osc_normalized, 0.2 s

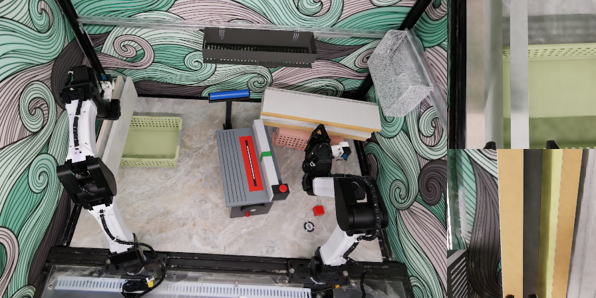R 472 -324 191, 95 -30 -1, -1 0 -100, 9. L 463 428 233, 46 1 -89, 1 -100 0, 33. Camera -122 28 1000, 51 0 -86, 4 -100 2

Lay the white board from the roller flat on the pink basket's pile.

[0.041, -0.009, -0.018, 0.000, 0.000, 0.000, 0.82, -0.002, 0.004, -0.046, 0.006, -0.008, -0.003, 0.33]
